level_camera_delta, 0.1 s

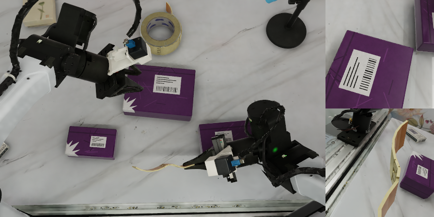R 59 727 143, -95 23 -20, -26 -30 92, 2. L -56 689 325, 73 68 6, 14 -6 -99, 38. Camera 851, 0 94 35, 100 0 0

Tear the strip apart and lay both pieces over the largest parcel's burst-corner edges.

R500500500500500500498 L494489455501517491499
